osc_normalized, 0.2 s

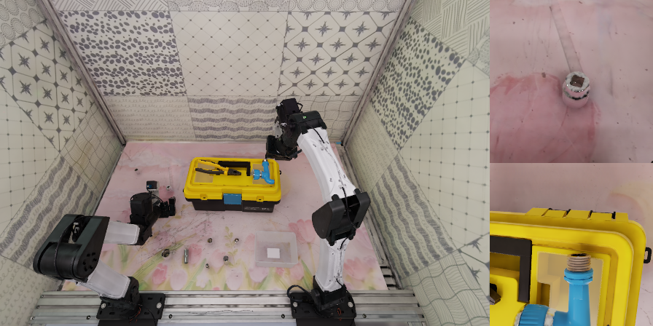R 411 -153 263, 33 27 -90, 5 -96 -27, 34. L 367 282 44, 85 -1 -53, 1 -100 3, 92. Camera -140 -52 873, 65 -1 -76, 0 -100 0

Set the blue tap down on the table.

[-0.006, 0.001, -0.005, 0.000, 0.009, -0.002, 0.29, 0.000, 0.000, 0.000, 0.000, 0.000, 0.000, -1.00]
